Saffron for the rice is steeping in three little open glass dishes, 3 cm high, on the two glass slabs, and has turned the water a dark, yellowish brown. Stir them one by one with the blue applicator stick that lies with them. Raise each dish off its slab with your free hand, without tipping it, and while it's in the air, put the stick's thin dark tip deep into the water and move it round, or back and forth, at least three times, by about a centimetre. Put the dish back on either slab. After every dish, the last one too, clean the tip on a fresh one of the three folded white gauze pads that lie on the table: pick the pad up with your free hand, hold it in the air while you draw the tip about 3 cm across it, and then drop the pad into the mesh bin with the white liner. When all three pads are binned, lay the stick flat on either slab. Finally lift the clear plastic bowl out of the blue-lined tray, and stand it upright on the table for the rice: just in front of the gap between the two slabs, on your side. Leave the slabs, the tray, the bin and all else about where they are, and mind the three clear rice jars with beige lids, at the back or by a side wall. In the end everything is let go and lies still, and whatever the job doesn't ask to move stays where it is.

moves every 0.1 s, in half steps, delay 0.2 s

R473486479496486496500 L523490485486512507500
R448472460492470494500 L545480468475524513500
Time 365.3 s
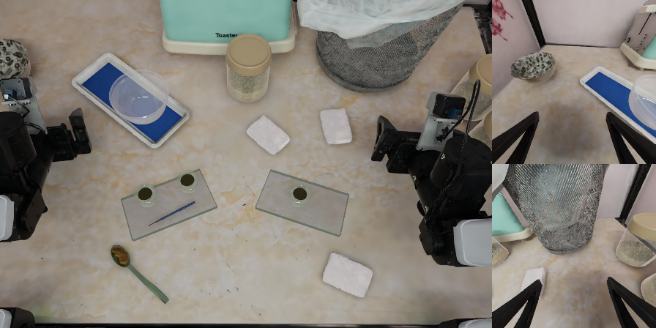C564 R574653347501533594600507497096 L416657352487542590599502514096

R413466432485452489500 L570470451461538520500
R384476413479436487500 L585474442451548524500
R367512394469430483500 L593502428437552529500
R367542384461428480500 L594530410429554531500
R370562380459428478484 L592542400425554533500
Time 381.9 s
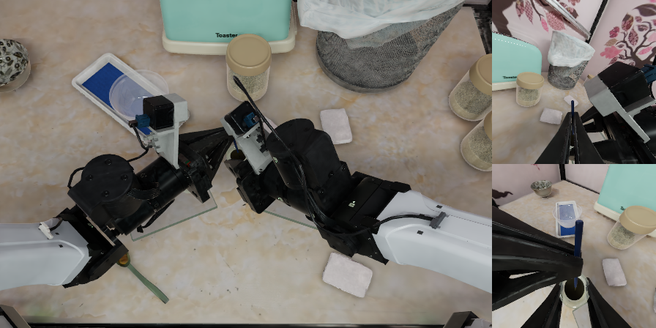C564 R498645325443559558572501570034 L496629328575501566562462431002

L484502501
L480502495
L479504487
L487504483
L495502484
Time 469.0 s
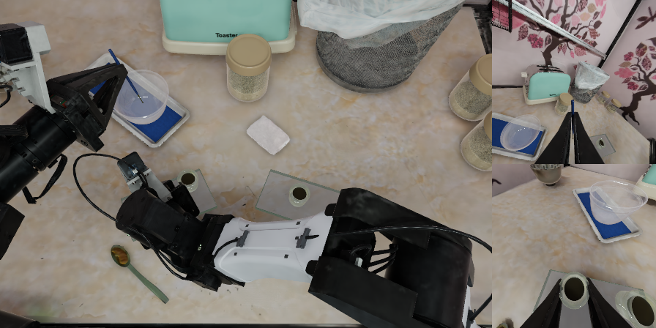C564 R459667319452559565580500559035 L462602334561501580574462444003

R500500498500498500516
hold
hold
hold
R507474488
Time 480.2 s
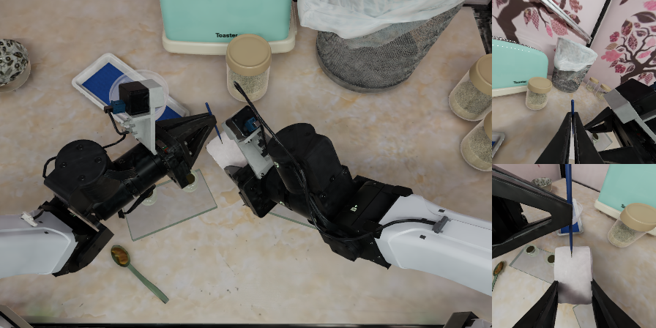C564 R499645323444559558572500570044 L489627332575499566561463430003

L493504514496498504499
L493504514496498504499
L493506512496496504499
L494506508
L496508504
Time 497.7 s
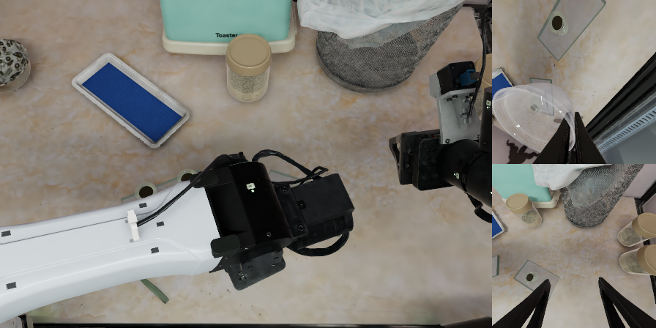C564 R563628324488572569599501516071 L502643287498597523543522412005

L498590500504488502500
L502568508504492498500
L504552508506496496500
L504534508504498496500
L500528506
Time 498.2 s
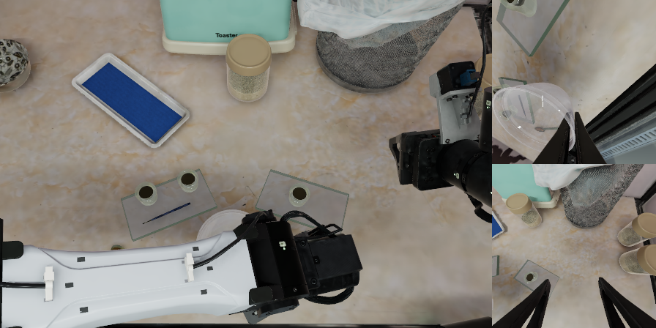C564 R563628324488572569599501516071 L503658282494597523547522415005

L498522506
L492520504
L490514504
L488510503
L488508503
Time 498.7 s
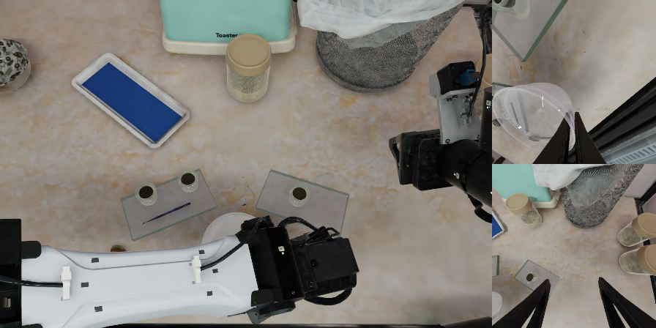C564 R563628324488572569599501516071 L505662282497597523548522415005

L486508503502500506500
L488506503
L490504502
L494502500
hold
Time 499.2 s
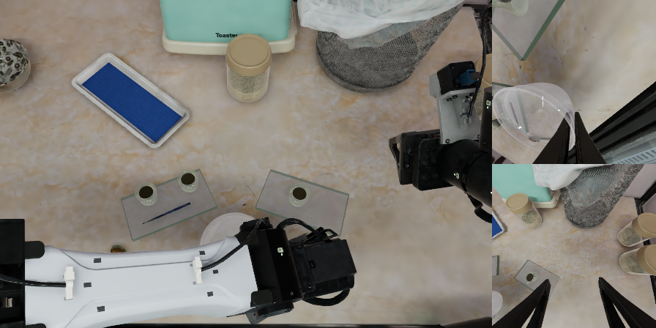C564 R563628324488572569599501516071 L504663283496597524548523415005

hold
hold
hold
L500500500500500500526
L500500500500500500526
L500500500500500500516
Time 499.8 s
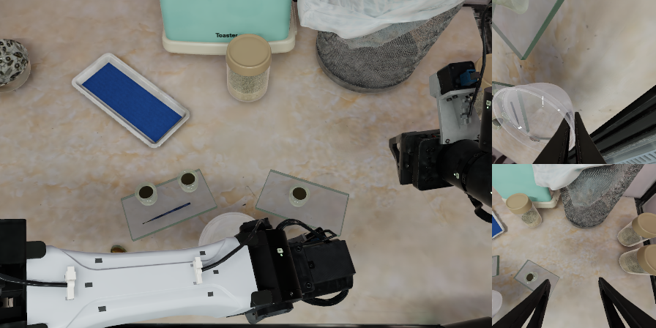C564 R563628324488572569599501516071 L504663283496597525548524415010

hold
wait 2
L504472494
L507444488
L494406494
L480376503
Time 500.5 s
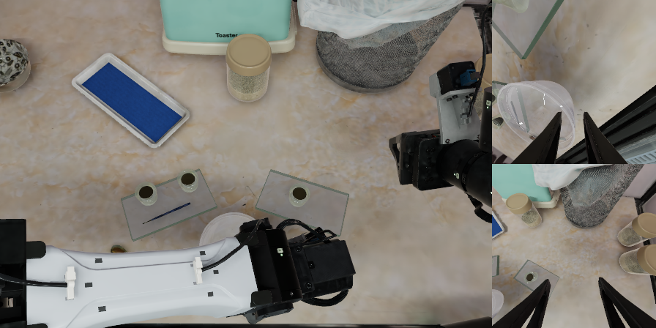C564 R563628324488572569599501516071 L503662283495597524548524415030

L435382525500500498513
L404390544500500498513
L381408561500500502516
L375426564498504506510
L390444551496508506510
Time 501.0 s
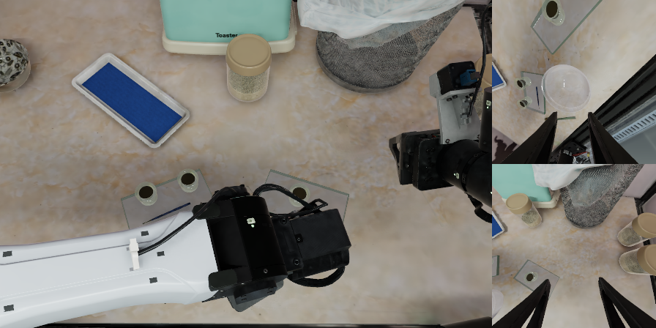C564 R563628324488572569599501516071 L497644287498597525551523417045

L408452540496510506506
L443468519496512504500
L470480501496512502500
L488490495496512500500
L494492494498508498500
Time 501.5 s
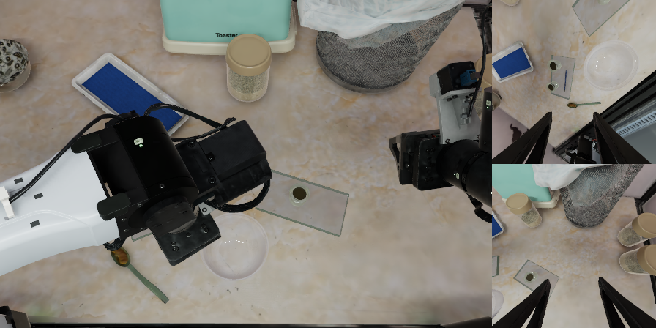C564 R563628324488572569599501516071 L479634297494597525551525418058

L494490494498506496500
L496490496
L498490496
L498494498
hold
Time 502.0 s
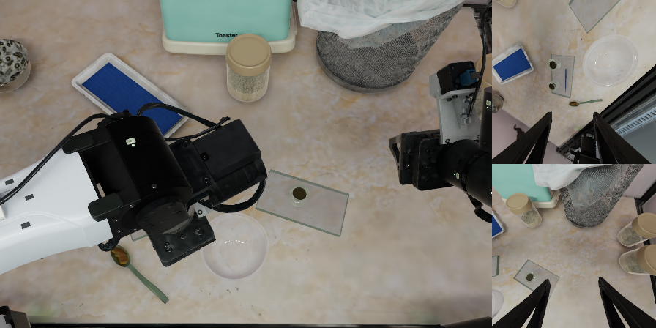C564 R563628324488572569599501516071 L478634297495597525548524416058

hold
hold
hold
hold
hold
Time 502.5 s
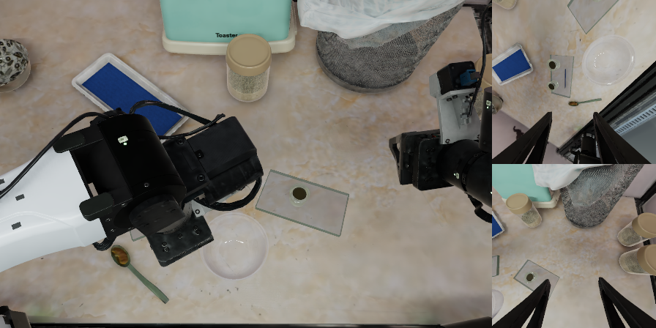C564 R563628324488572569599501516071 L478633296496597524547523415058

hold
hold
hold
hold
hold
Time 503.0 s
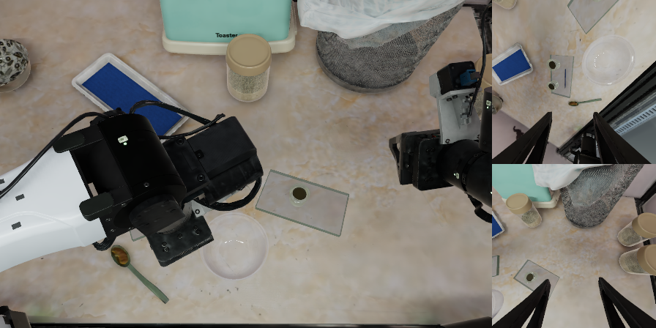C564 R563628324488572569599501516071 L478633296496597524547523415058

hold
hold
hold
hold
hold
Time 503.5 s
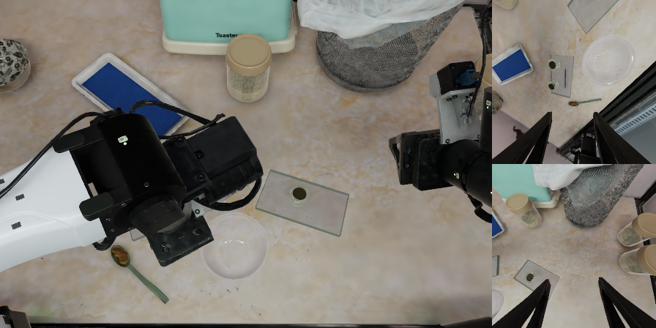C564 R563628324488572569599501516071 L478633296496597524547523415058

done
